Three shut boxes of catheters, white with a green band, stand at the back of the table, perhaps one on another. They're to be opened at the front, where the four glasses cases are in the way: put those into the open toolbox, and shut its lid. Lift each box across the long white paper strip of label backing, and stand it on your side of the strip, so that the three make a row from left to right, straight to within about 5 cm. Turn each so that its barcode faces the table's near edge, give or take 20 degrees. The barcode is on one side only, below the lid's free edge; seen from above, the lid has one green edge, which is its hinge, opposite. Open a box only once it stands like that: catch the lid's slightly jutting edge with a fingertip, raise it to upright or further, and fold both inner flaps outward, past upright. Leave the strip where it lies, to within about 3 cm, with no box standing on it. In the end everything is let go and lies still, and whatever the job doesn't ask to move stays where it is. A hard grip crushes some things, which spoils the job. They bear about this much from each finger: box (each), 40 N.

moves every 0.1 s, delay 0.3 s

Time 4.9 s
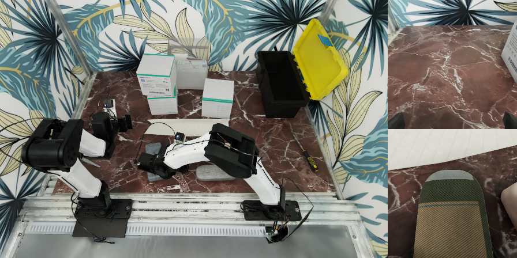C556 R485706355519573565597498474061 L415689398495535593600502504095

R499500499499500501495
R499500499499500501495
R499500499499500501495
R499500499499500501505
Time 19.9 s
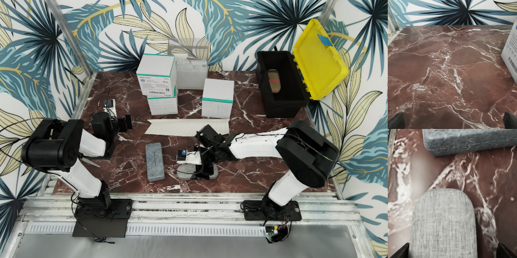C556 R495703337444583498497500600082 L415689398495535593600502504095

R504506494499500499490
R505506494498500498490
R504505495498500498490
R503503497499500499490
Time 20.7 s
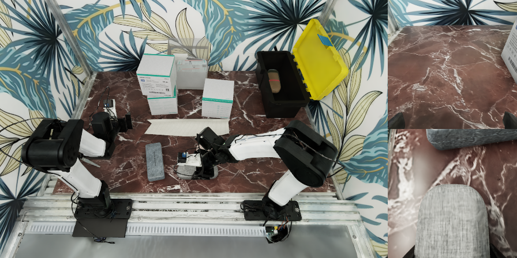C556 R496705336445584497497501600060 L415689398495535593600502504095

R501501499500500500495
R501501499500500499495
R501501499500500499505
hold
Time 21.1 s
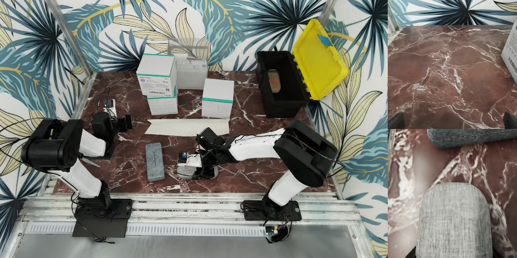C556 R496705336445583497497501600060 L415689398495535593600502504095

hold
R510494492496500495500
R520488485492500490500
R529465496492505490500
R533443511494511494500
R535431535500517501500
R539432550503520505500
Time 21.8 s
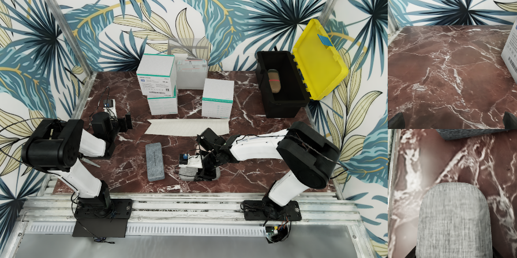C556 R501704332452587493497507600060 L415689398495535593600502504095

R546446555503521504500
R549454555503520504500
R550458557504519504500
R551457559506519505500
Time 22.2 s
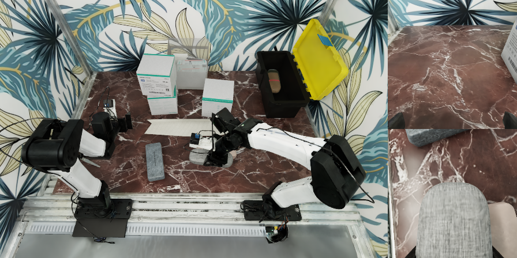C556 R511686345450586505518505598060 L415689398495535593600502504095

R551459563506519504500
R552464565506520504500
R554469565505520503500
R557470566505521503500
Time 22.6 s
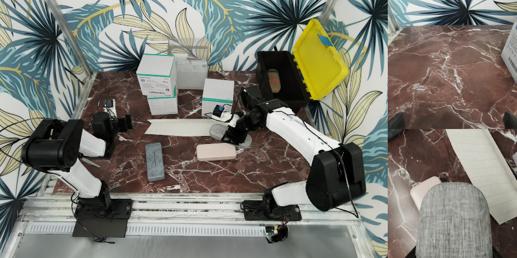C556 R530676365453586522546502589060 L415689398495535593600502504095

R558471567505521503500
R559472567504521503500
R560476565503522502500
R561479564502523502500
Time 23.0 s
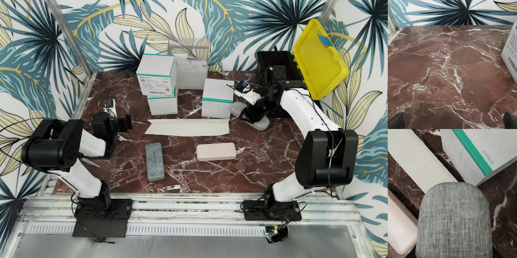C556 R550669385461585535568500574060 L415689398495535593600502504095

R562484561501524502500
R564487560499525502500
R566489564500526502500
R567490568502527501500
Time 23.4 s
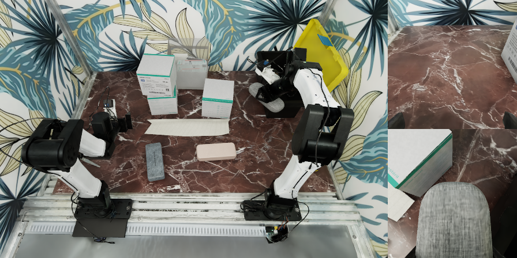C556 R570665406470584544583500556060 L415689398495535593600502504095

R555503562505522501500
R543515555508517501500
R524531535508508501500
R514536527510503500500
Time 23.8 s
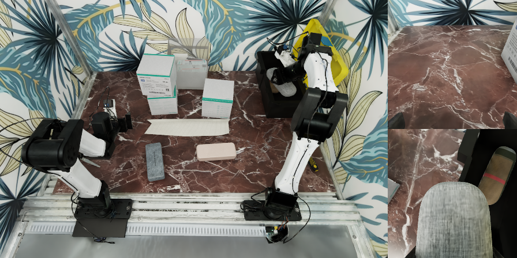C556 R590665428482584550594501533060 L415689398495535593600502504095

R508539517509500501500
R506539514508500501500
R506533514508500502500
R505534513507500502500
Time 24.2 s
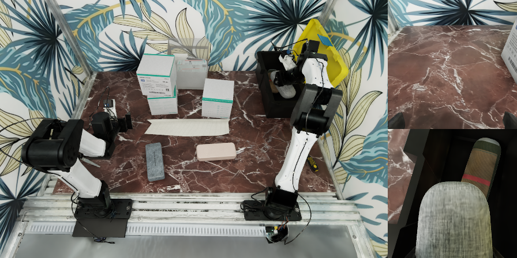C556 R597683434485585550597503524060 L415689398495535593600502504095

R504529511505500503500
R504524509504500503500
R503515507504500503500
R504517501501500502500
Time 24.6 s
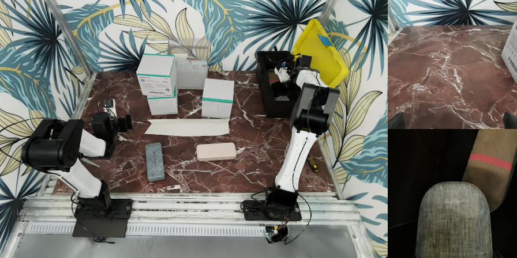C556 R596697433484585550597505523060 L415689398495535593600502504095

R503515500
R504513499
R505513499
R505513499
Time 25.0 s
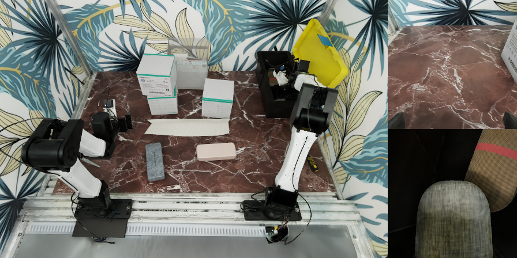C556 R596699435483583553597505524060 L415689398495535593600502504095

R505512499
R505512499
R503512499
R503512499
R503511498
R503509498
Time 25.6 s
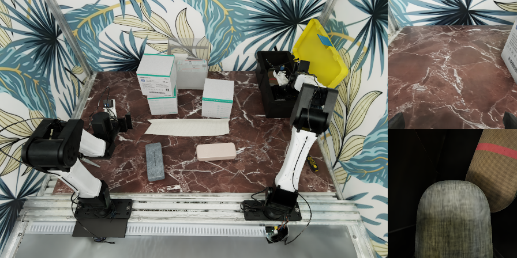C556 R596699435481583553597506525060 L415689398495535593600502504095

R503505498
R503504498
R503504498
R504504498498501499514
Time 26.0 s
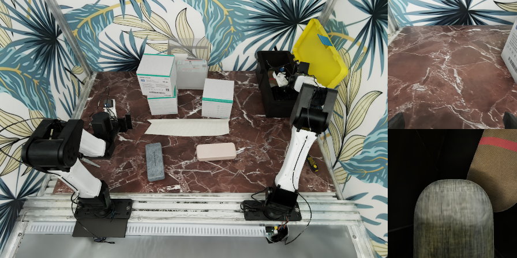C556 R596701435481583552597507525060 L415689398495535593600502504095

R504503498498501499510
R503502498499501499506
R501492500
R501485504503500499500
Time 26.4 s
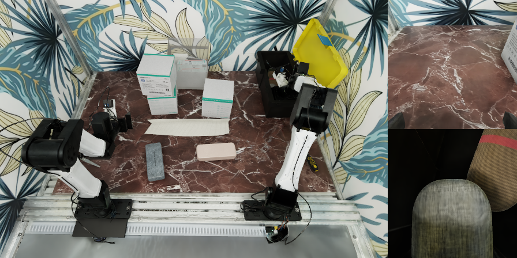C556 R596702435481584551597507524067 L415689398495535593600502504095

R502484505503500499500
R501476497500500499500
R499468490496500499500
R499450487495500498500
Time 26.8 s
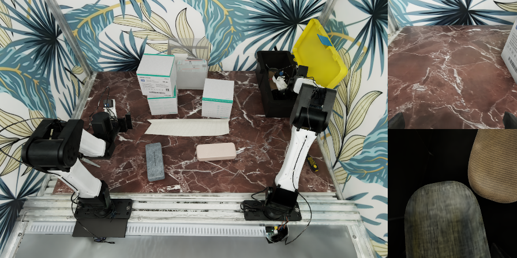C556 R597706433481585549597508523070 L415689398495535593600502504095

R499433488495499498500
R498414496501496497500
R496404501505492496500
R481416489511479494500
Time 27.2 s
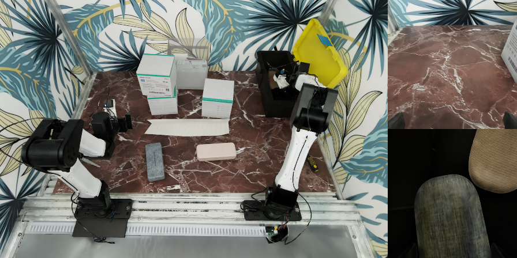C556 R597700431482588544597509522070 L415689398495535593600502504095

R466432474514467492500
R447463449507462495505
R436480440503461497505
R431495435499463499507
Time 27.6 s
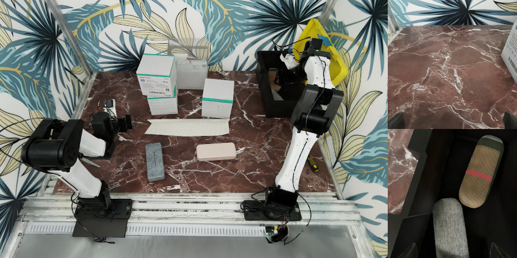C556 R597673433483585550595501530070 L415689398495535593600502504095

R431501433498464500505
R434502433498466501506
R435502433499467502500
R435504435499468503506
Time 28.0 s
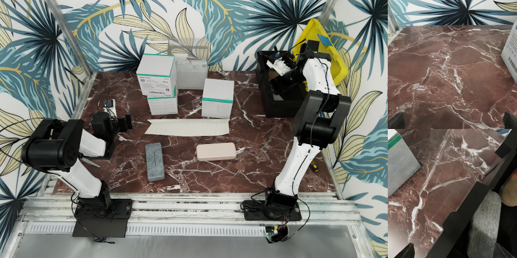C556 R577668412469586541577497564078 L415689398495535593600502504095

R435507436500468503505
R436510438500468504506
R437513440501468505500
R437516443503467506500
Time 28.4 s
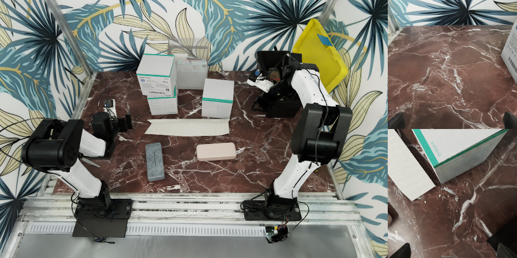C556 R557670391459587527553499585085 L415689398495535593600502504095

R437520445504466507500
R444523453505468507500
R452526461505470507500
R468525471502478506500
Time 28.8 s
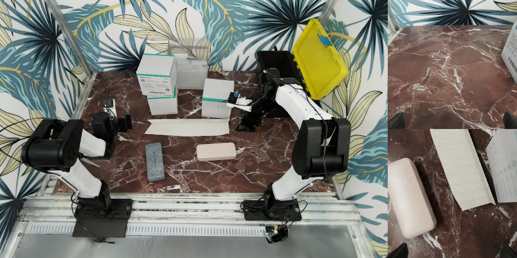C556 R538677372451586511523501597088 L415689398495535593600502504095

R480524476498484504500
R489514486498491504500
R492509491497494503500
R493503493498496504500
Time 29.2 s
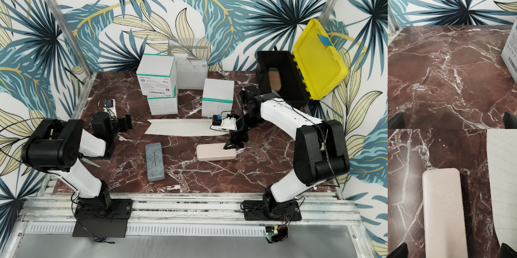C556 R527686361447585499498500600088 L415689398495535593600502504095

R493502493497497504500
R494502492497497503500
R494502491497497503500
R495502492497497502500
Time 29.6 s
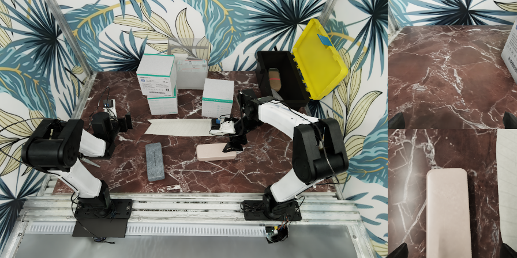C556 R526687361447585498496499600088 L415689398495535593600502504095

R497502494497498502500
R499501497
hold
hold
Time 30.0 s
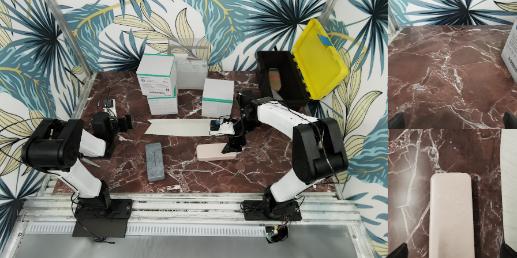C556 R525688359445583496493501600088 L415689398495535593600502504095

hold
hold
R496509507503502500500
R491519515506503501500
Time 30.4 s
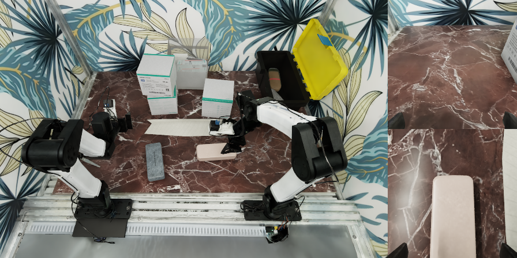C556 R524688359444583495493501600088 L415689398495535593600502504095

R488529514506503501500
R487533512505503501500
R488531509504502501500
R490528507503502500500
R493522504501502499500
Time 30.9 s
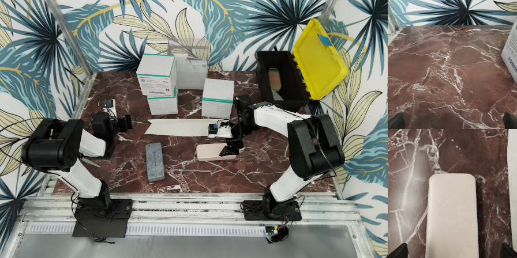C556 R522696359444583495493501600088 L415689398495535593600502504095

R496517499500501498500
R499509500
R500505502
R500502504501502499495
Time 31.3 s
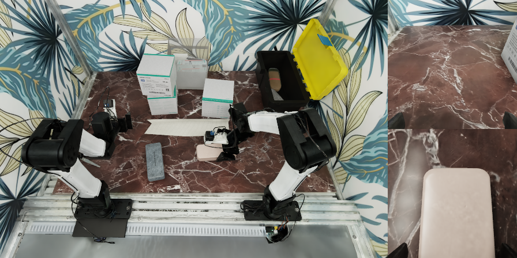C556 R520704357444583493492502600088 L415689398495535593600502504095

R500502505501502499495
R500502504501502499490
R500502504501502499490
R500502503501502498490
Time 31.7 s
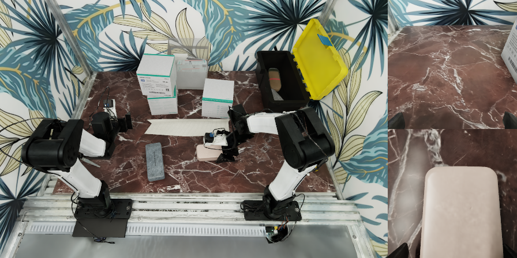C556 R520705357444583493492502600084 L415689398495535593600502504095

R501502502500501498490
R501502501500501498490
R501501500500500499490
R501501499499500499490
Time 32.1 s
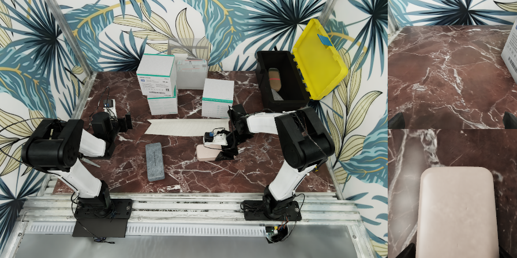C556 R520705358444583495493501600071 L415689398495535593600502504095

R501501499499500499495
R501501499499500499495
R501501499499500499495
R501501499499500499505
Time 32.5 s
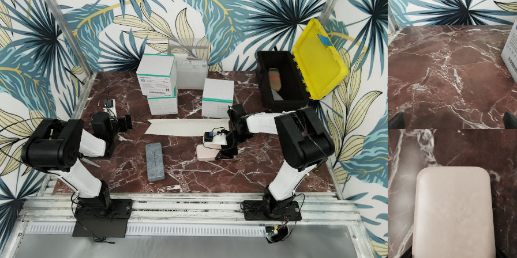C556 R520705358444583496493501600067 L415689398495535593600502504095

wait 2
R505491492495502497500
R509482485491503495500
R515459493494510495500
R519436505501516497500
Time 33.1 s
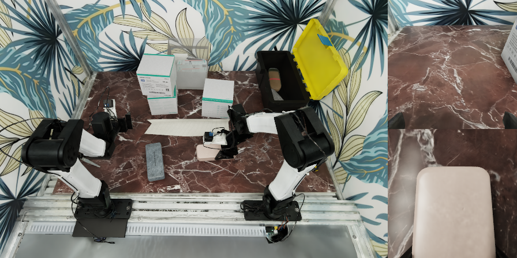C556 R520705358445583495493501600067 L415689398495535593600502504095

R527422528510523501500
R534419544515527503500
R545432553513530502500
R549442555511531502500
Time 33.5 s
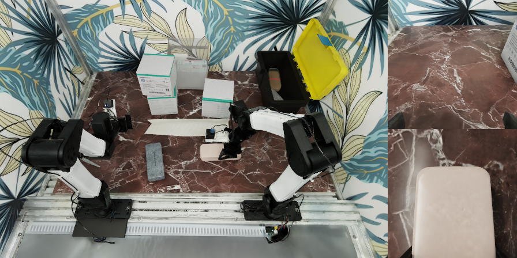C556 R524696356450587495502507600067 L415689398495535593600502504095

R552449559511531502500
R554451562511531502500
R556456566510532502500
R559461568509532503500
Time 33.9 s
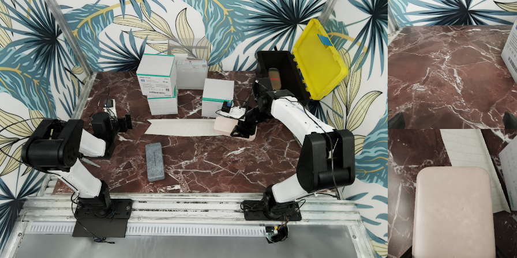C556 R541675375455586524538494592067 L415689398495535593600502504095

R561466567507533504500
R563468567507534504500
R563472566506535505500
R564475565505536505500
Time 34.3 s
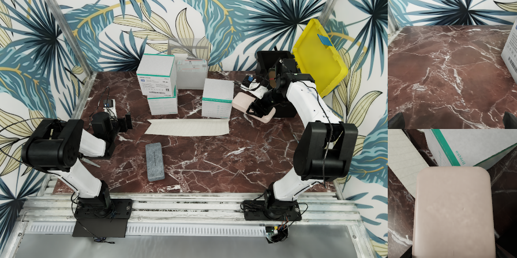C556 R561666394466585541567491574067 L415689398495535593600502504095

R565481563503539506500
R567486561501542506500
R565491565503543507500
R563494569505544506500
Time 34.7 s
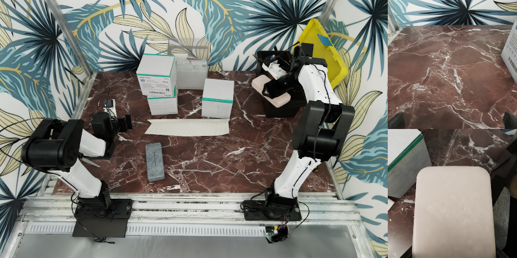C556 R578664411479585548587494549067 L415689398495535593600502504095

R544506561509531504500
R526516550512518501500
R512526533512507500500
R508528530513501498500
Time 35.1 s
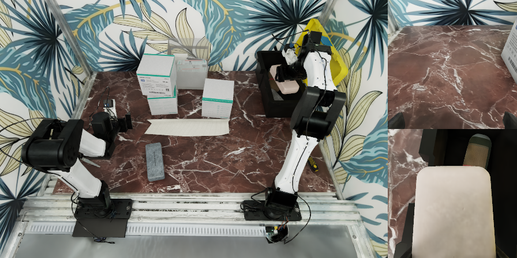C556 R599668434497586551600500506067 L415689398495535593600502504095

R506530527512499498500
R505530526511499498500
R503521523510499498500
R502512520509499499500
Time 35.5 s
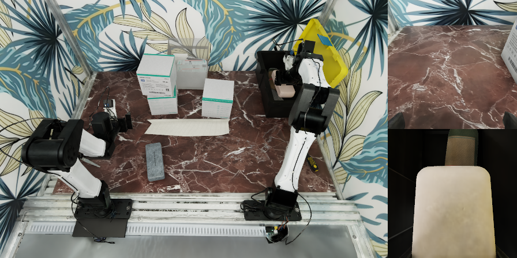C556 R601684436499587549600501500067 L415689398495535593600502504095

R502502517509499499500
R501500515508499499500
R501499513507499499500
R501497512506499500500
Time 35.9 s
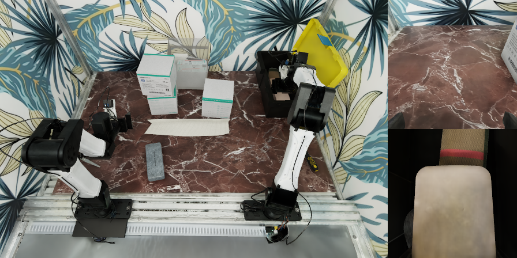C556 R601694437499588548600501500067 L415689398495535593600502504095

R501497512506499500500
R501497511506499500500
R501497511506499500500
R501497511506499500500
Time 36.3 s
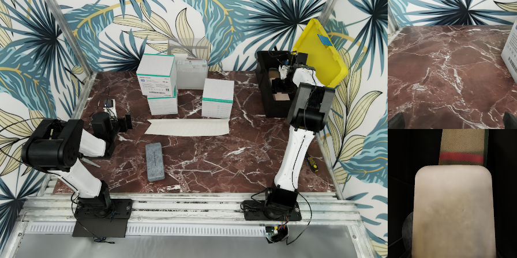C556 R601695438499587549600501500067 L415689398495535593600502504095

R501497510505499500500
R500497508504499500500
R500497505503499500500
R500498503
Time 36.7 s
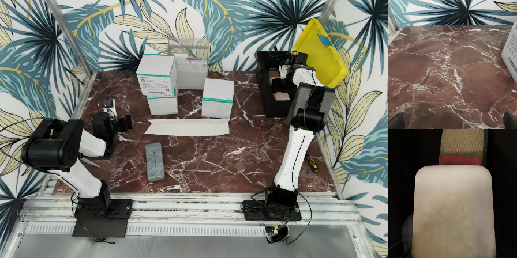C556 R601695439499586551600501500067 L415689398495535593600502504095

R500498501
hold
hold
hold
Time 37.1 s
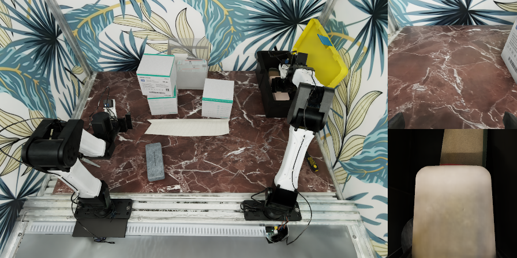C556 R601695441499584554600501501067 L415689398495535593600502504095

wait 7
R500499499500500500514
R500499499500500500510
R500498500500500500506
R503497500
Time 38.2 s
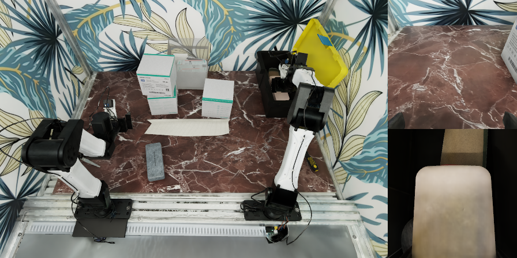C556 R601695441499584554600501501069 L415689398495535593600502504095

R503497500
R502497500
R499489490496500500500
R497481480492500501500
R498457475492500501500
R499431475495501501500
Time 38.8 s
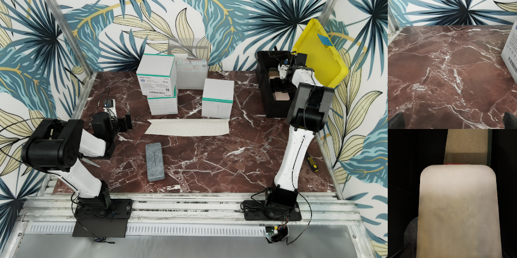C556 R600695440497585553600502502077 L415689398495535593600502504095

R490417472498502501500
R481415468500503501500
R460440456495504501500
R443465450490505501500
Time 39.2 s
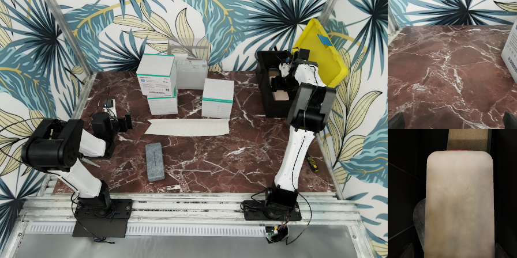C556 R599683435496588547600503501077 L415689398495535593600502504095

R428488446487504501500
R425500444485504500500
R430503445487506498500
R435501448490507496500
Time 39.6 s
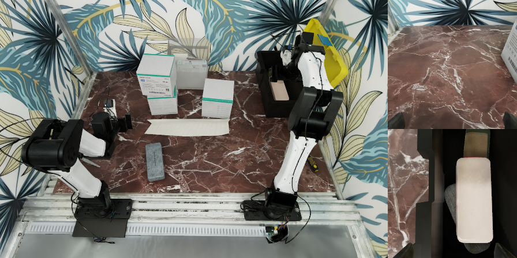C556 R584667423496590544600504501077 L415689398495535593600502504095

R436500449494508495505
R436500450496508494505
R436501450498508494505
R437502452500508493500
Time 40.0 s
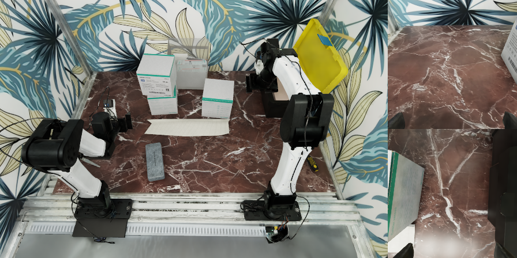C556 R560669409497594533600503503078 L415689398495535593600502504095

R437504452503508493500
R437505453505508493500
R437506454507508495500
R437505456509508496500
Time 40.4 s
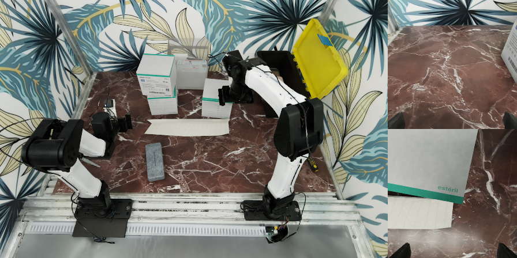C556 R531671392502596530600496506083 L415689398495535593600502504095

R437509457510507498500
R436514458510507498500
R432517460511506501506
R428515462513505504506
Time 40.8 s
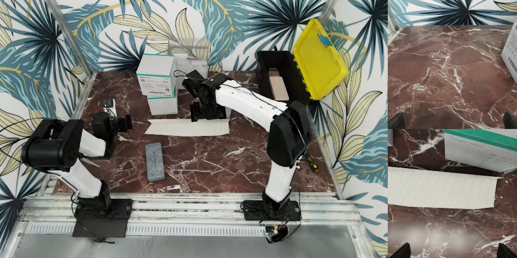C556 R509672377503594535599494508083 L415689398495535593600502504095

R426512464514503507500
R424511464515502510500
R431513468514501510500
R439515471513500510500
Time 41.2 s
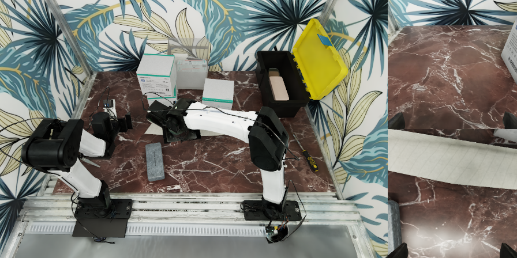C556 R481679359501591542599493513088 L415689398495535593600502504095

R459517480510499505500
R475517486507498501500
R488510496506500499500
R494503502505502500500
